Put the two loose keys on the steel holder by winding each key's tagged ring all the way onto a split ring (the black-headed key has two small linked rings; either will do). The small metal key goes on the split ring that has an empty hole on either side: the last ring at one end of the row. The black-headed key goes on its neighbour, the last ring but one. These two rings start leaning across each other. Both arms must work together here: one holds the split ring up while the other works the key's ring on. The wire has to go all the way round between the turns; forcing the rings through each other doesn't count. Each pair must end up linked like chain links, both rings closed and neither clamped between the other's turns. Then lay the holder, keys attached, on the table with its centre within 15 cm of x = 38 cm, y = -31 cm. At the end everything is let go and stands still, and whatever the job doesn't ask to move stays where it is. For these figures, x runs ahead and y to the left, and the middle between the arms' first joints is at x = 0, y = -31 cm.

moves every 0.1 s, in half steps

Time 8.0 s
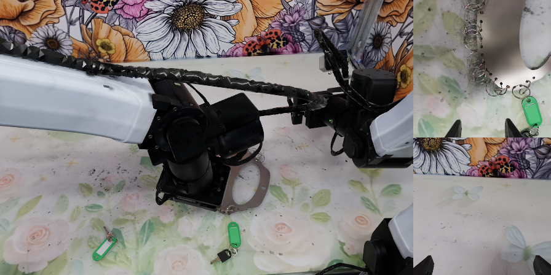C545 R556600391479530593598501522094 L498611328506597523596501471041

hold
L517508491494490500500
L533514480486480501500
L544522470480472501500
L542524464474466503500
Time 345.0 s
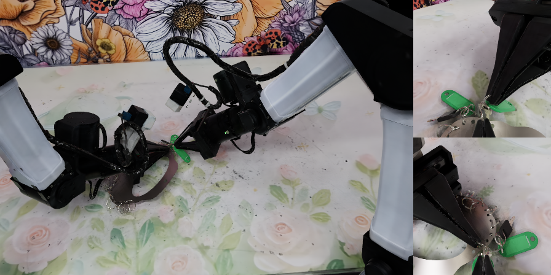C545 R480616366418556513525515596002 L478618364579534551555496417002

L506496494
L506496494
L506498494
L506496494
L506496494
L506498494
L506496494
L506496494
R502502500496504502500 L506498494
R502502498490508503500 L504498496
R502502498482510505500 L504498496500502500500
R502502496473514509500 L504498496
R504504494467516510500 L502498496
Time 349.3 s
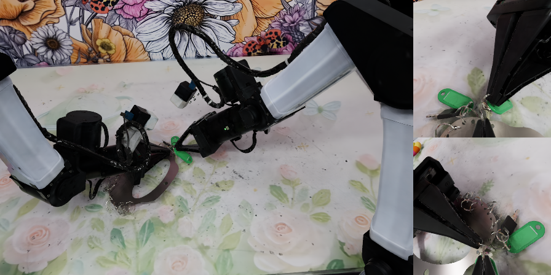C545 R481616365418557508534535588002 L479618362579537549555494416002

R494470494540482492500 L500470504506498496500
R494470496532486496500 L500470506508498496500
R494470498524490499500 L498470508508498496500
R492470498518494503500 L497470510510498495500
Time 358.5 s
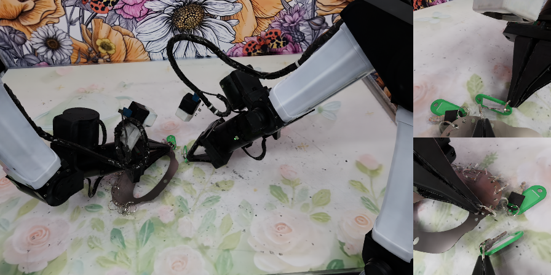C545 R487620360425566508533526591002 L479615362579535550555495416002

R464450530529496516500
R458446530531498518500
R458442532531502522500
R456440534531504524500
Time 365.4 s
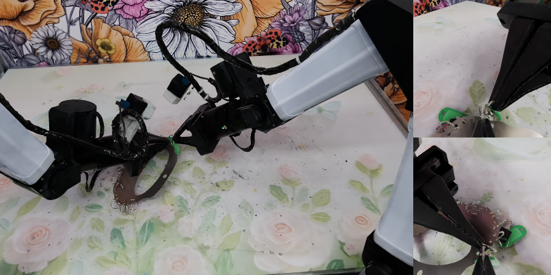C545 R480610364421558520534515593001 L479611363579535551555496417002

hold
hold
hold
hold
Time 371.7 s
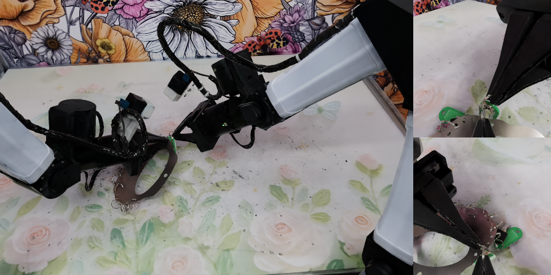C545 R480609366420556520533514593001 L478611364579535551556495417002

R502506492494498498500 L504496492
R502506492494500498500 L504496492
R502508492 L504496494
R502506492 L504496494
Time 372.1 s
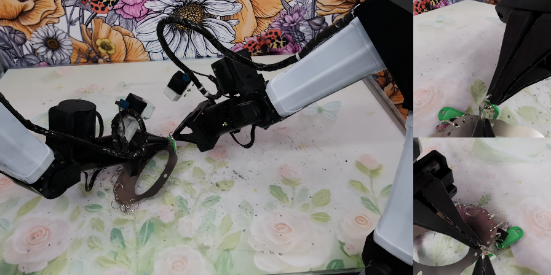C545 R480609365420557519533515593001 L478611363579535551556495417002

R502506494 L504496494
R502506494 L504496494
R502506494 L504496496
R502504494 L504496498
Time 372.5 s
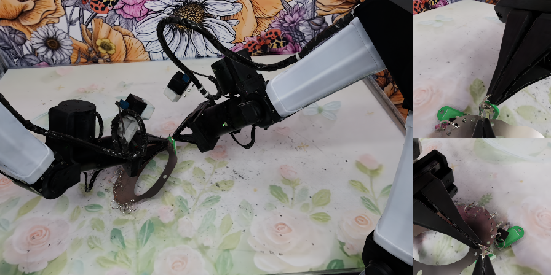C545 R480609365420557519533516593001 L478611363579535550555495417002

R502504496 L504496498
R502504496 L504496498
R502504496 L504494498
R500502496 L504496498
R500502496 L502496500
R500502496 L502496500
L502496500
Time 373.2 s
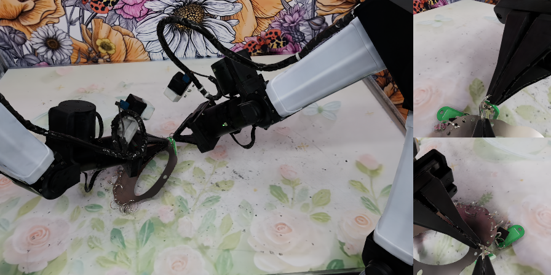C545 R480609365420558518533516593001 L478611363579535550555495417002

L502496500
L502496500
L502496500
L502496500
L502496500
hold
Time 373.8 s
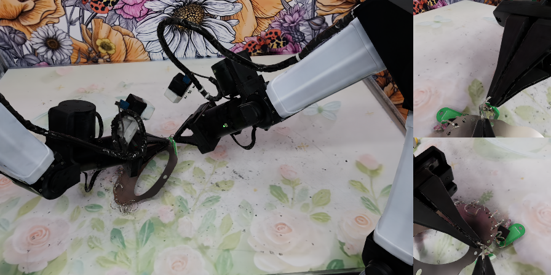C545 R481610365420558518533517593001 L479611363580535549554495416002

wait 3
R500498500500498502500 L502498500500502500500
R500498496 L502498498
R498498494498496502500 L502496498500504498500
R498500492 L504496496
R498500492 L504496496
R498500492 L504496496
R498500492 L504496496
R498500494 L504496496
R498500494 L504496496
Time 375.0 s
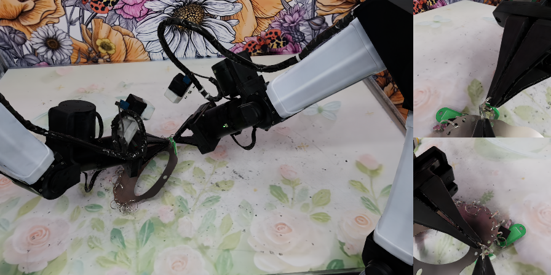C545 R481610364420558518533517593001 L479611362580535549554494416002

R498500494 L504496496
R500500496 L502498498
L502498498
hold
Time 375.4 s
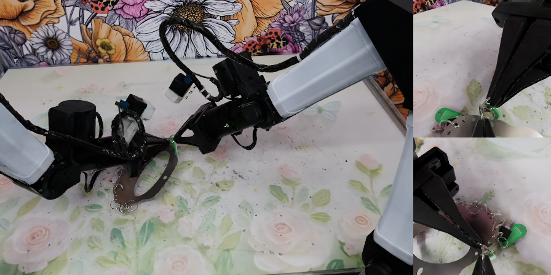C545 R481610364420557517532518593001 L479611362580534548553494416002

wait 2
R500502500 L502498500
R500502498498500498500 L502498498500502500500
R500504498 L502498498
R500504498 L502496498500504500500
L502496498
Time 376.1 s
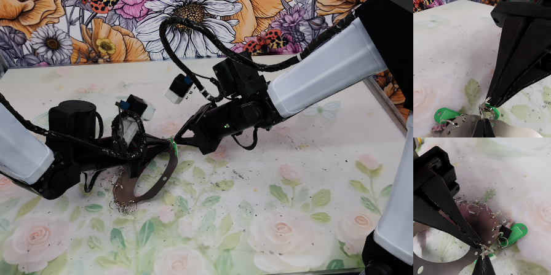C545 R481610363420558516532519593001 L479611362581535547553493415002

L504496498502504498500
L504494498
L504494496502504498500
L504494498
L504494498
L504494498
L504494498
L504494498
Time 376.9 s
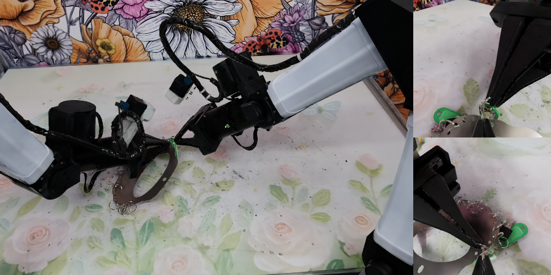C545 R481610363420558515532520593001 L479611361581535547552493415002

L504494498
L504494498
L504494498
L504494498
L504494498
L504494498
L504494498
L504494498
R500500504 L504494498
R500500506 L504494498
R500502508502502498500 L504494498
R501502510 L504494500
R501502512504504498500 L504494500
R501502514504506496500 L502494502
R503502516506506496500 L502494502
R503502516506506496500 L502494504502500500500
R503502516506506496500 L502496504
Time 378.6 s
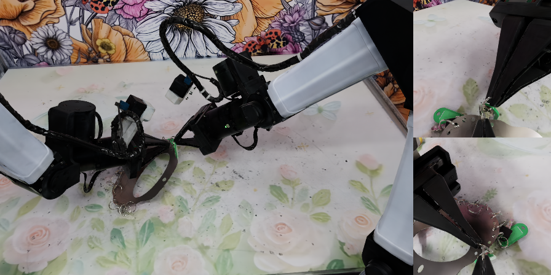C545 R481610363420558515532519593001 L479611361582535546552492415002

R503502516506506496500 L502496504
R503502516506506496500 L502496504
R503502516506506496500 L502496504
R503502516506506496500 L502496504
R503502516506506496500 L502496504
R503502516506506496500 L502496504
R503502516506506496500 L500496502
R503502516506506496500 L500496502
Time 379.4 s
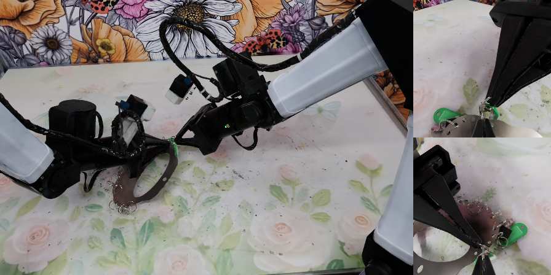C545 R481610363420558516532519593001 L479611361582535546551493415002

R503502514506506496500 L500494502
R503502516506506496500 L500496502
R503502516504506496500 L500496502
R503502514504506496500 L500496502
R503502514504506496500 L500496502
R503502518506508496500 L500496502
R503502520506508496500 L500496504
R503500522508508496500 L500496504
R503500524508510496500 L500496504502498500500
R505500526510510497500 L498496504
R505500526510510497500 L498496506
R505500526510510495500 L498496504
R505500526510510495500 L498498504
R505502524508510494500 L498498504
R505502524508510496500
R505502524508510496500
R505502524508510496500
R505502524508510496500
R505502524508510496500
R505502524508510496500
R505502524508510496500
R505502524508510496500
R505502524508510496500
R505502524508510496500
R505502524508510496500 L500500500
R505502524508510496500
R505502526510512495500
R504500528510512495500
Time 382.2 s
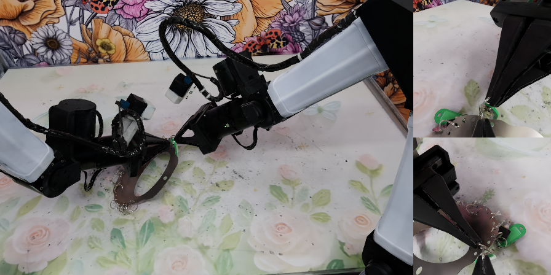C545 R481610364420558517533518593001 L479611362581535547552493415002

R506500530512512495500
R506500532512514495500
R506500532512512497500
R506500532510512497500
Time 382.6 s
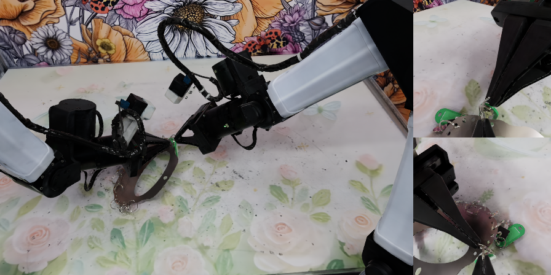C545 R481610364421558518533517593001 L479611362581535547552493415002

R506500530510512497500
R504500528510512497500
R504500528510512497500
R504500528510512497500
R506500528510512497500
R506500530510512497500
R506500530510512497500
R506500528510512497500
R504500528510512497500
R504500528510512497500
R506500528510512497500
R506500528508518494500
R506500528508524494500
R506500528508530492500
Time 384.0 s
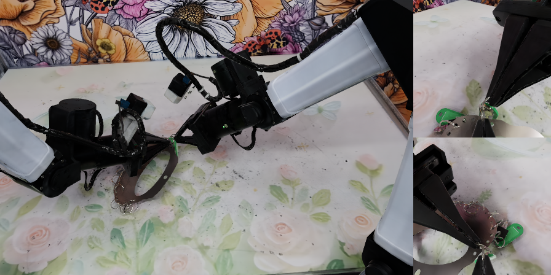C545 R481610364422559521536515592001 L479611362581535547553493415002

R507500526506534494500 L500500496
R507500526506534494500 L500498496
R507500526504534494500 L500498496
R507500526504534494500 L500500496
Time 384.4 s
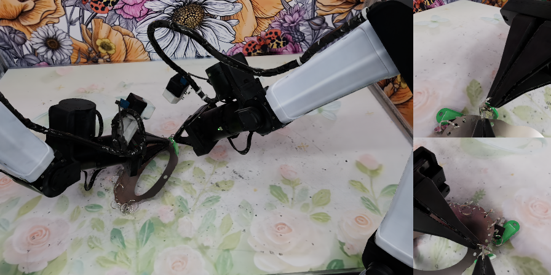C545 R481610365426561529546514588001 L479611363581535548553493415002

R507500524504536494500 L502498494
R509500525504536496500 L502500494
R509500525502536496500 L502500494
R509500525502528498500 L504498492
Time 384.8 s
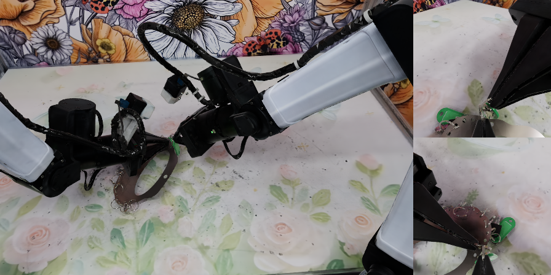C545 R481610365432563536555512582001 L479611363580535548553494416002

R509502525504522498500 L504498492
R509500523504516500500 L504498492
R507500520504512500500 L504498492
R507500518504512500500 L505498490
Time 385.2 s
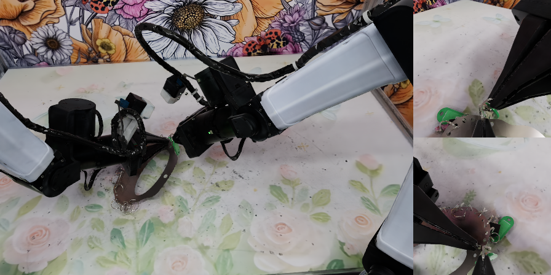C545 R480610365433564538558512581001 L479611363580535549554494416002

R507500518504512500500 L505498490
R507500518504512500500 L505498490
R507500518504510500500 L505498490
R507500518504510500500 L505498490
R507500518504510500500 L505498490
R507500518504510500500 L505498490
R507500518504510500500 L505498490
R507500518504510500500 L505498490
R507500516504508500500 L504498492
R505500514502508500500 L504498494
R503500510502506500500 L502498494
R504500508 L502500496500502500500
R502500506500504500500 L502500496
R500500504500502500500 L500500498
R502500504
R502500504
R502500504
R502500504
R502500504
R502500504
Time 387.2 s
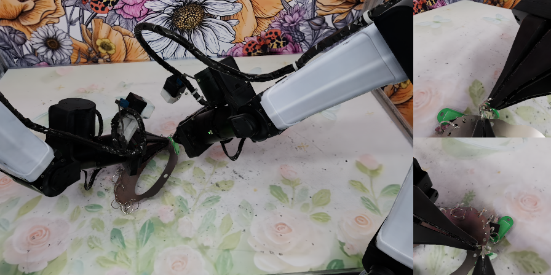C545 R480610365434564539558512580001 L479611363580535549554494416002

R502502504
R502500504
R502500504
R500500504
R502502504
R502502504
R502502504
R500502504
R500502504
R502502504
R504502506
R504502508 L500502498500498500500
R504502506500504500500
R504502508 L500502500
R506502508502506498500
R505504510502506498500
R507504512502508496500 L498502500
R509504513502508496500
R509504513502508496500
R509504513502508496500
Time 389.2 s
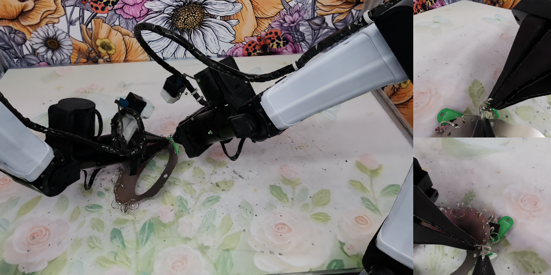C545 R480610365434564539559512580001 L478611363580535548553494416002

R509504513502508496500
R509504513502508498500
R509504513502508498500
R507504512502508498500
R509504513502508496500
R509504513502508498500
R509504513502508498500
R509504513502508498500
R509504513502508498500
R509504513502508498500
R509504513502508498500
R509504513502508498500
R509504515502508496500
R509504515502508496500
R511504517504510496500 L500502500
R511504519504510496500
R513504521504512496500
R515502523506512494500
R515502521506512494500
R515504521504512496500
R515504521504512496500
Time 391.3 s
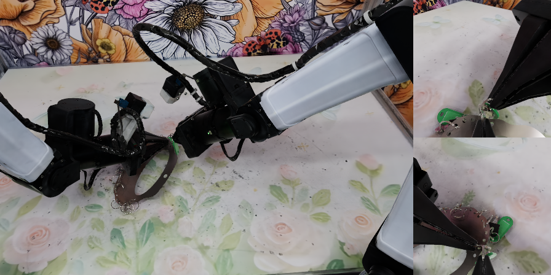C545 R480610365434564540559511580001 L478611363580534548553494416002

R515504521504512496500
R515504521504512496500
R515504521504512496500
R515504521504512496500
R515504521504512496500
R515504521504512496500
R515504521504512496500
R515504521504512496500
R515504521504512496500
R515504521504512496500
R515504521502516498500
R515504523498520500500
R515504523494522502500
R517502523492526504500
R517502525492528506500
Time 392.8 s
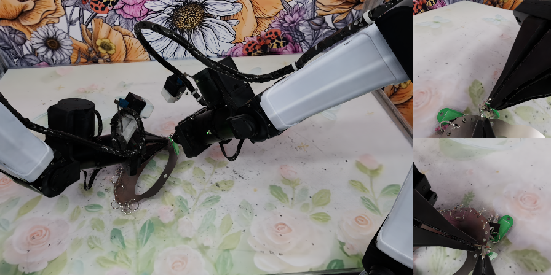C545 R480610365434564540561514578001 L478611363580534548553494416002

R517502525492528506500
R517502525490528505500
R519502527492530506500
R519502527494526504500
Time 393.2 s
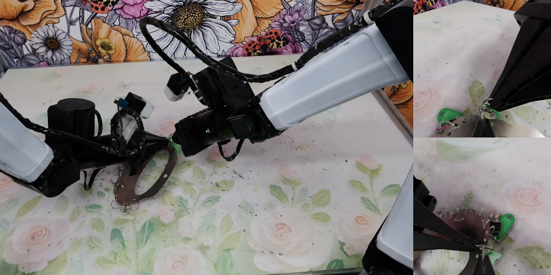C545 R480609365434564540565522573001 L478611363580534549554494416002

R519502527498522500500
R519502527500520498500
R519502527502518498500
R519504527502518496500
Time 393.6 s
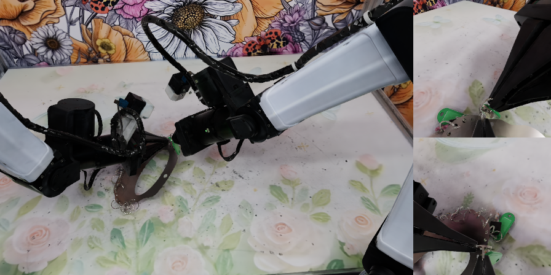C545 R480609365434564540566524571001 L478611363580534549554494416002

R519502527502516496500
R519502527504516496500
R519502527504516496500
R519502527504516496500
R519502527504516496500
R519502527504516496500
R519502527504516496500
R519504527504516496500
R515502521502512498500
R511502517502510498500
R509502515502508498500
R505500510500506500500 L500500500
R502500504500502500500
R500500502
R500500502504492498500
R500500502506486498500
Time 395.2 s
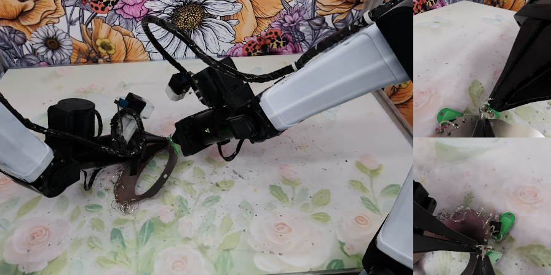C545 R480610365434564540566523572001 L478611363580534548553494416002

R498500500510478497500
R496500502512474497500
R496500502512472497500
R494500502512470497500
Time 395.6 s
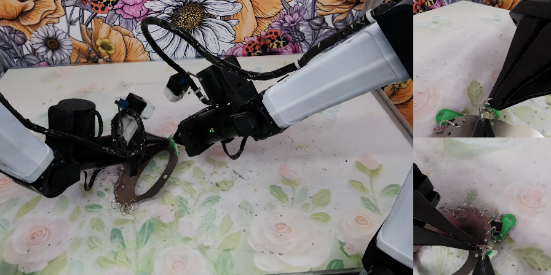C545 R481609364432564536560519578001 L479611362581534548553494415002

R492502502512468497500
R490502499512468497500 L496502504
R490504501508476498500 L496502504
R490504501504484498500 L496502504
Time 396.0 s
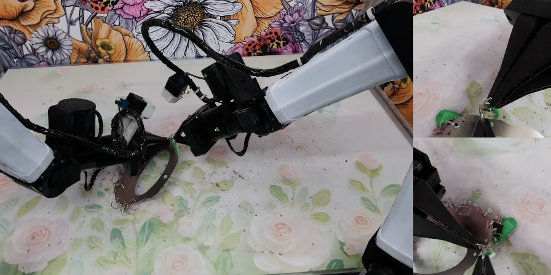C545 R481609364429563532549512586001 L479610362581534548553494415002

R488504499502490500500 L496502504
R490504499500492500500 L496502504
R490504501498494502500 L496502504
R492504502498494502500 L496502502
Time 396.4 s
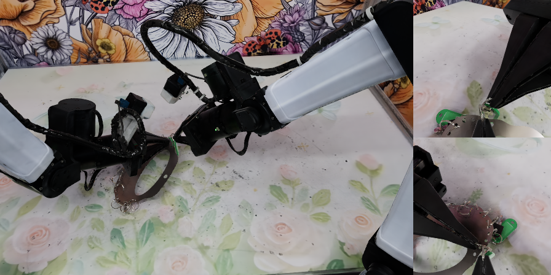C545 R481609365429563531548511587001 L479610363580534548553494416002

R490504499 L496502502
R492502500
R496500500
hold
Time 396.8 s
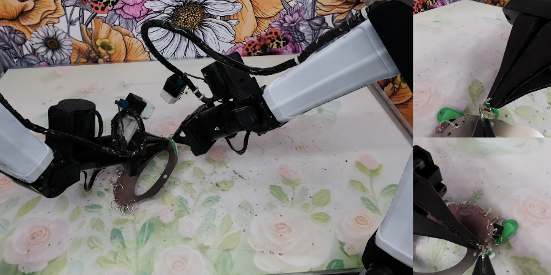C545 R480610365428563529546512588001 L478611363580535549554494416002

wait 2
R498500502500488502500
R498500504502478502500
R498502502504468502500
R500502500504464502500 L504498498
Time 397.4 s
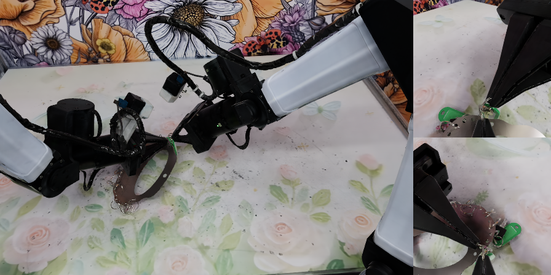C545 R480610365424561521537513592001 L478611363579535550555494416002

R500502500506464502500 L504498496
R500502500508462502500 L506498496
R500502500508462502500 L506498496
R500502500508462502500 L506498496
